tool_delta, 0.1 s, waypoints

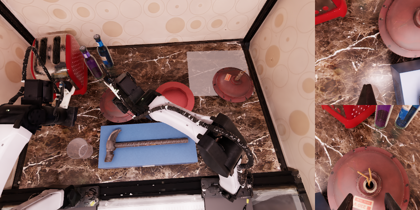R -166 666 317, -53 73 44, 63 0 78, 44. L -330 626 226, 6 93 36, 99 0 -15, 0. Camera 800, -1 92 39, 100 2 0

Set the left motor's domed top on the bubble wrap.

R508501508501503500501 L499500500501499500500
